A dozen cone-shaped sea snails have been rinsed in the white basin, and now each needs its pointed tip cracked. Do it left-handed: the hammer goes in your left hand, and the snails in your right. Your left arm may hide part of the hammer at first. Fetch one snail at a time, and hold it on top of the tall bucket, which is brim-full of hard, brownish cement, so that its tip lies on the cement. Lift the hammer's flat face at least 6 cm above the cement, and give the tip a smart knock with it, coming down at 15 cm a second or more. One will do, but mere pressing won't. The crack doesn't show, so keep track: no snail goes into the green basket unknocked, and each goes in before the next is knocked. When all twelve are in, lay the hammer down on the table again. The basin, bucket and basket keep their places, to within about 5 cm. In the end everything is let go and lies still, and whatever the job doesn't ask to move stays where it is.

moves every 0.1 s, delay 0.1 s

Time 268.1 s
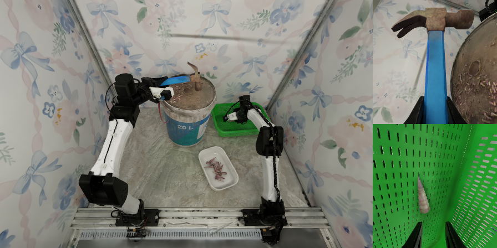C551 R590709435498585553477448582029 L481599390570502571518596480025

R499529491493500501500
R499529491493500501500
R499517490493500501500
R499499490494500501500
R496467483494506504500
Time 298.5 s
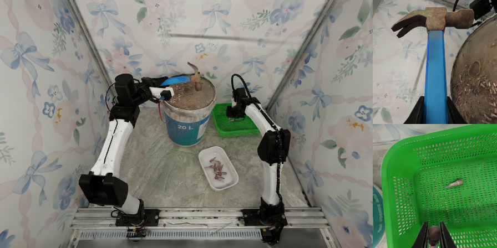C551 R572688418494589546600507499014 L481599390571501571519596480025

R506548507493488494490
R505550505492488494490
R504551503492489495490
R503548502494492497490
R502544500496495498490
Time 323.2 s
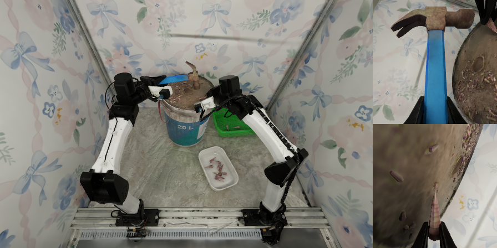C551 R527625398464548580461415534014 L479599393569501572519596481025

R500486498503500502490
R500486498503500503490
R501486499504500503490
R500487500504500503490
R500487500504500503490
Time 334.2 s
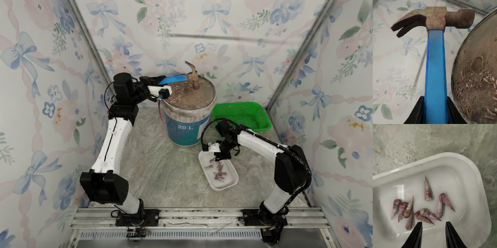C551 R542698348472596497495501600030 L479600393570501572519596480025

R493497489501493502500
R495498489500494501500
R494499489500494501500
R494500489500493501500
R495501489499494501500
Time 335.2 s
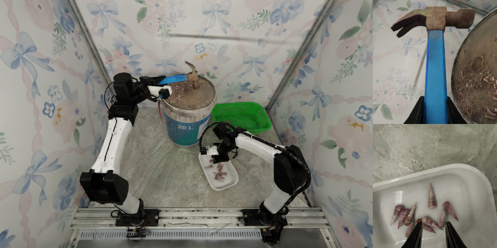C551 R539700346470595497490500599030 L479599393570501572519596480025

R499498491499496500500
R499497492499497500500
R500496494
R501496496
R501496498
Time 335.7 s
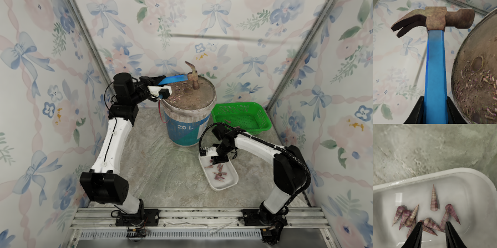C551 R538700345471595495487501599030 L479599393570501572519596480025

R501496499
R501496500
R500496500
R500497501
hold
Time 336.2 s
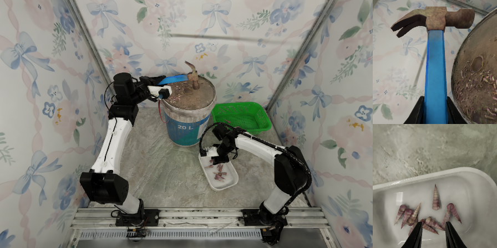C551 R539699344470595495486501599030 L479599393570501572519596480025

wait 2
R500506501
R501512502500499500500
R501525502
R500533502500498500500
R499534504
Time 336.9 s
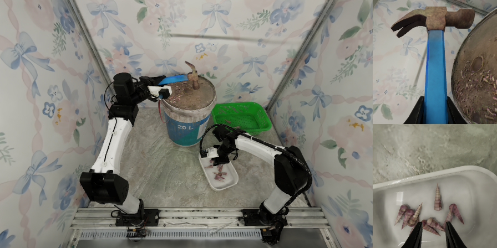C551 R539702343471595494485502599030 L479599393570501572519596480025

R498533506
R498529507
R498526507
R499523506
R499520505
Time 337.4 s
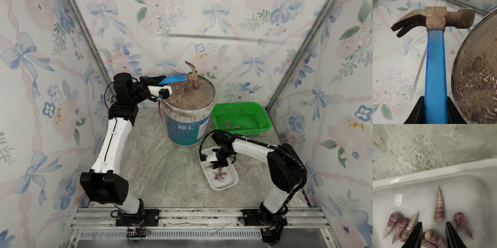C551 R539711343471595494484502599030 L479599393570501572519596480025

R499519504
R500519503
R500518503
R501518503
R501517503
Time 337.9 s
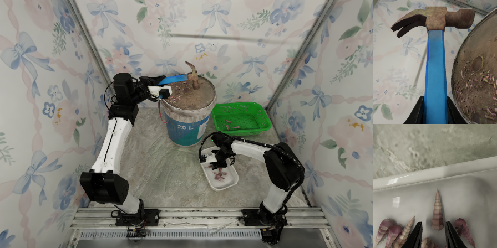C551 R539715344470595494484501599030 L479599393570501572519596480025

R501515502
R501513501
R501511501
R502511501
R502511501
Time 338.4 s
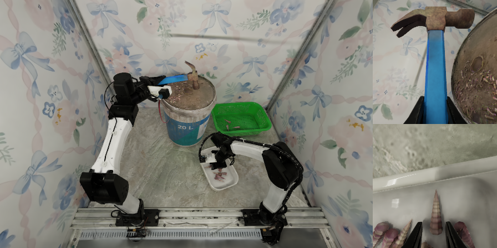C551 R539716344470595495484500599030 L479599393570501572519596480025

R502511500
R502509500
R501505500
R501502501
R501503500
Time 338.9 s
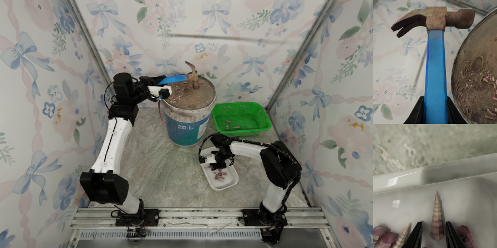C551 R539718344470595494484502599030 L479599393570501572519596480025

R501502500
R501502500
R501502500
R501502500
R501502500
R501502500
R501502500
R501502500
R501502500500500499471
R501502500500500499471
R502502497499500499487
R503502497499500498487
R503502497499500498487
R503491497
R503480498
R503469498
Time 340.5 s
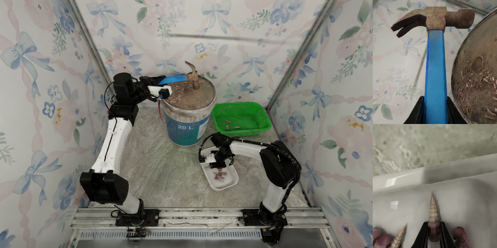C551 R538718345470595495484501599014 L479599393570501572519596480025

R502458499
R498460503
R495464506504500503490
R495472506504500504490
R495477506504500504490
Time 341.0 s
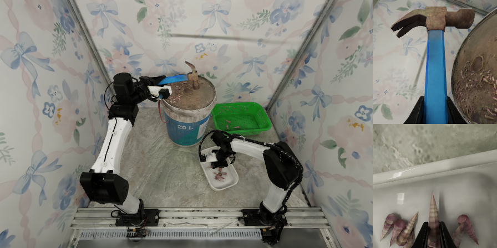C551 R540714342474596490484506599014 L479599393570501572519596480025

R493477508505500504490
R492477509506499505490
R493479509506500504490
R495485506504500503490
R497493502
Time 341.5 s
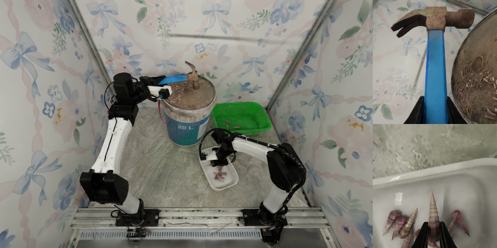C551 R539709344472596494484502599014 L479599393570501572519596480025

hold
R500502499
R500502499
R499502499
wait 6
R501494500
R503486501
R510463507507500501490
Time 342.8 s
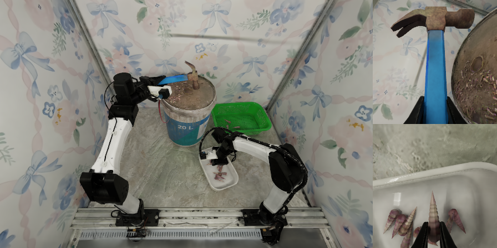C551 R539707345471596494484501599014 L479599393570501572519596480025

R517442513514500503490
R523425516521498503490
R526418520525497501490
R523422519526495499490
R522427517525495496490
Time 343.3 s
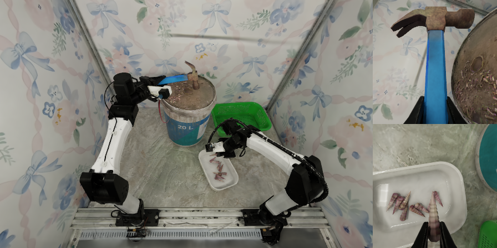C551 R544680350465592516483477596014 L479599393570501572519596480025

R518429517524495495490
R515427519524495495490
R510425521525494495490
R508426521526494495490
R502427523526494494490
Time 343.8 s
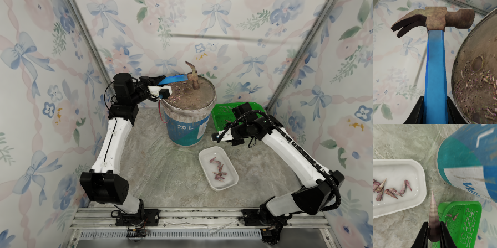C551 R546651358463583541476448582014 L479599393570501572519596480025

R498430526525495494490
R490435532525495493490
R484441537524495493490
R479450544524496493490
R476454550524497494490
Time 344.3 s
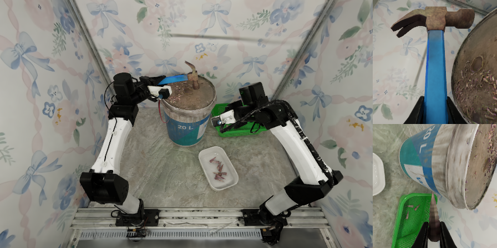C551 R540623369460567563468426559014 L479599393570501572519596480025

R478471551522499494490
R480482550520501495490
R482490548519502496490
R484496545518502499490
R486498540517502501490
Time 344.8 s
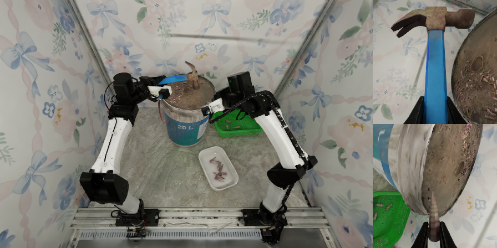C551 R532620384461559571461420545014 L479599393570501572519596480025

R490502534515503501490
R493497528515503502490
R496493524514503502490
R499494518511503501490
R501498514508503501490
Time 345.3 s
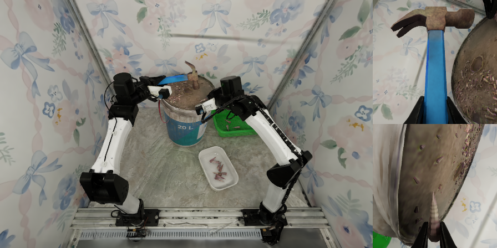C551 R527625394461550577461415536014 L479599393570501572519596480025

R502501510506503500490
R504504508505503500490
R504506507504503499490
R504509507503503499490
R504512508502503498490
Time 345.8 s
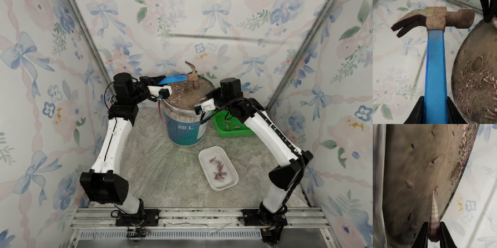C551 R526625395460545579464412532014 L479599393570501572519596480025

R504512507501503497490
R505512507500503497490
R505512506500503497490
R505512506500503497490
R506512506499503497490
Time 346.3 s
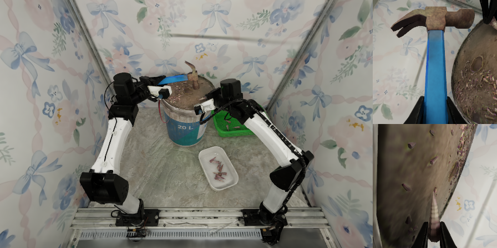C551 R526625396459543580465411530014 L479599393570501572519596480025

R506512505499503496490
R506511505499503496490
R505511504498503496490
R505511503498503497490
R505511503498503497490
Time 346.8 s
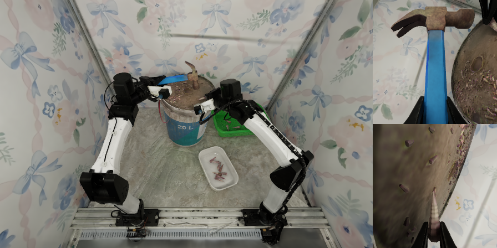C551 R526625396459543581465411529014 L479599393570501572519596480025

R504511502498502497490
R503511501497502497490
R503511501497501497490
R503510501497501497490
R503510501497501497490
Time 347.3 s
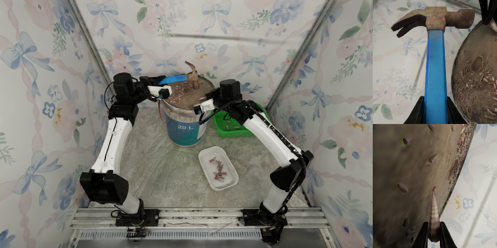C551 R526625396461542582465411529014 L479599393570501572519596480025

R502509501497501498490
R502509501497501498490
R502508501497501498490
R502508501497501498490
R502508501498501498490
R502508501
R502508501
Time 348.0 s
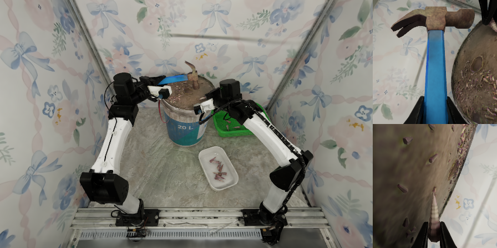C551 R526625396461543582464411529014 L479599393569501572519596480025

R502508501
R502508501
R502508500
R502508501
R502508501 L503500502
R502508500 L506500503
R502508500 L507500504
R502508500 L508500506
R502508501 L510500507
R502508501 L511501508
R502508500 L508504509
R502508500 L505507510
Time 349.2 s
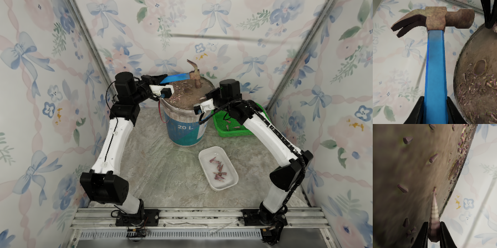C551 R526625396461543582464411529014 L481597392570500572519596481025

R502508500 L502509511
R502508500 L502508511
R502508500 L502508510
R502508500 L502507508
R502507500 L502504504
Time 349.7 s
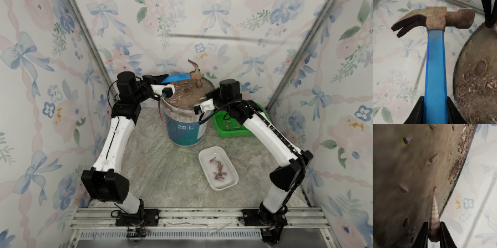C551 R526625396461543582464411529014 L482599395569501572519596480025

R502508500
R502508500 L501498498
R502508500 L501497498
R502507500 L501498498
R502508500 L500498498
R502507500
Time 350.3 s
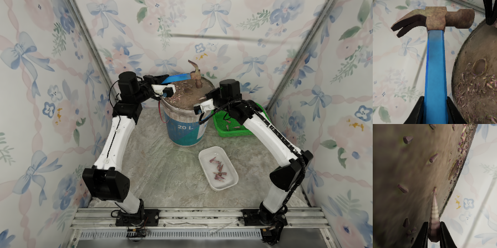C551 R526625396461543582464411529014 L482600395569502573519596480025

R502507500
R502508500
R502507500
R502507500
R502507500 L502499498
R502507500 L503499498
R502507500 L503514498506501507490
R502507500 L502528498512500513490
R502507500 L501543498517500518490
R502507500 L500549498519500520490
R502507500 L500544498523500521490
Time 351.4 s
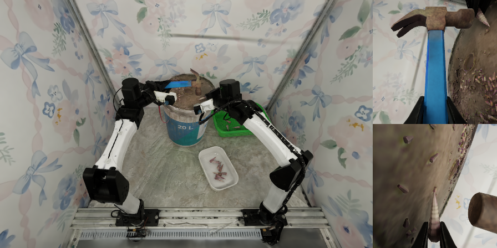C551 R526625396461543582464411529014 L483610395569504572508599487025

R502507500 L500536496526500522490
R502507500 L500518498514499514490
R502507500 L500507504498499506490
R502507500 L500497508486499498490
R502507500 L495488506481499493490
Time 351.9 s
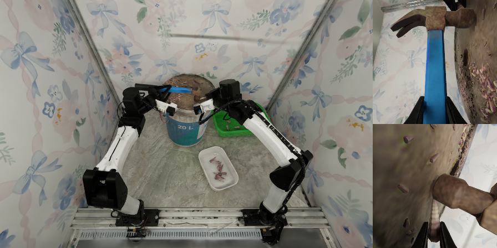C551 R526625396461543582464411529014 L483610393571495571495599512025

R502507500 L492484503481499489490
R501507500 L490488500480499488490
R501507500 L490497502481499490490
R502495500 L488502504477499487490
R502482500 L486503505474499483490
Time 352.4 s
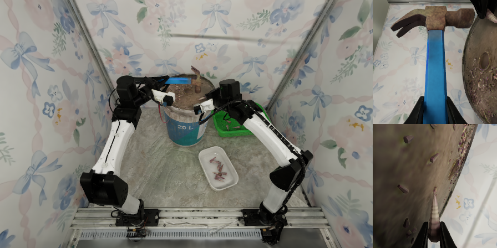C551 R526625397461543582464412530014 L481597391571496570507600499025

R502483500 L489508506477499486490
R502485499 L492512506482499491490
R501485497502499502490 L496515507487499495490
R500484498503499503490 L498517507489499497490
R500484498503499503490 L497516508491499498490
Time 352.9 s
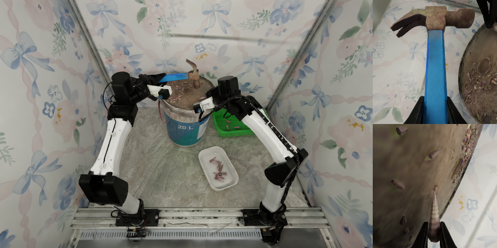C551 R526625397464548580461414534014 L479595391571497571517598487025

R500484498503499503490 L497515507492499498490
R500484498503499503490 L497513507494498499490
R499484498503498504490 L497508504496499499490
R497486498503498504490 L498504502
R495486498504498504490 L498502501
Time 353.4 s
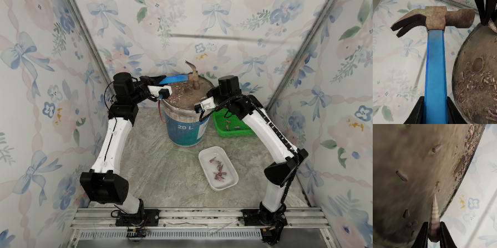C551 R528625397466549580460415535014 L479599392570501571519596480025

R495486498504498504490
R495486498504498504490
R495487498504498504490
R496487499504498504490
R497487499504498504490
R497487499504498504490
R497487499504499503490
R497488499503499503490
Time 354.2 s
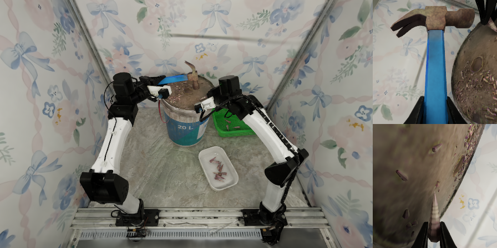C551 R528625397465549580460415535014 L478600393570502571519596479025

R498488499503499503490
R499488499503500502490 L500498500
R499489499503500502490 L500497500
R500491499 L500497500
R501493500 L500498500
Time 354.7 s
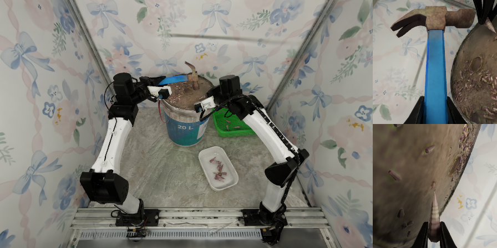C551 R527623397463547580462414533014 L478600393570502571519596479025

R501496500 L500498500
hold
hold
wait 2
R505493498
R509487496500501500490
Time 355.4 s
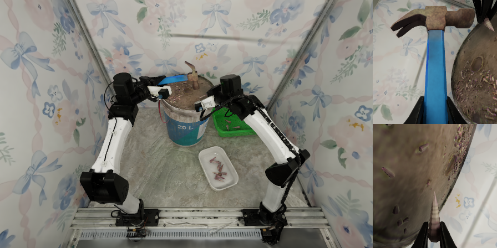C551 R527622397463546581462413532014 L478600393570501571519596480025

R522484496498505501490
R534488497494508500490
R544496498491510500490
R547506500488511501490
R546520502485512501490
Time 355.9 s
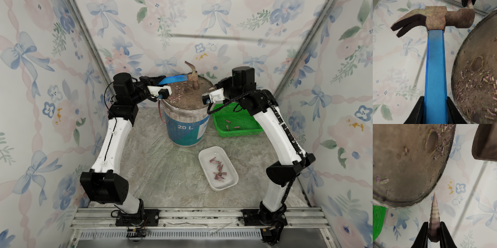C551 R540609397469541586469410532014 L478600393570501571519596480025

R544526502483512501490
R541530503484512503490
R538536505484512504490
R536546507483512504490
R532550506483511505490
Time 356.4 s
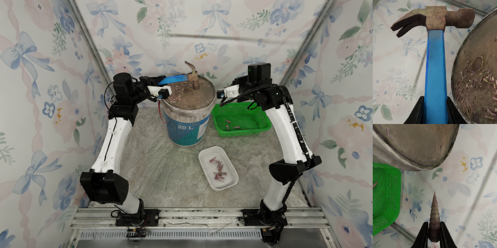C551 R558615399482551584479414547014 L478600393570501571519596480025

R528549505486510506490
R524546505488510507490
R519544509490509507490
R516543513492509508490
R515545514492509508490
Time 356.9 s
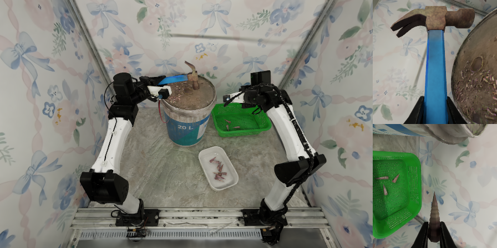C551 R569630401490562578490421561014 L478600393570501571519596480025

R514547515492509508490
R513545516492509508490
R511546517492508508490
R511553519491508508490
R511562521489508507490
